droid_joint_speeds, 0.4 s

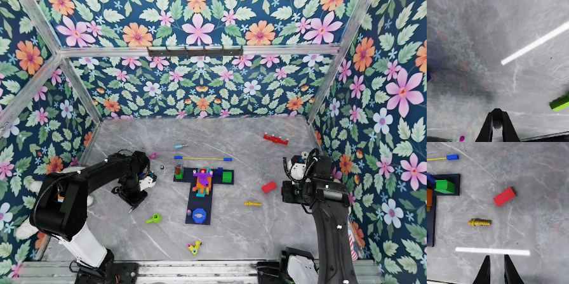R joints -13 54 54 -64 -17 -6, 218 -306 179, 45 18 -88, 0 -98 -20, 16. L joints -14 99 60 -62 -4 20, 239 258 35, -17 13 -98, -58 -81 0, 12. Camera -119 -67 883, 62 1 -78, 0 -100 -1

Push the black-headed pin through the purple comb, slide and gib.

[0.00, 0.00, 0.00, 0.00, 0.00, 0.00, 0.84, -0.24, -0.33, -0.17, 0.41, 0.15, -0.26, 1.00]
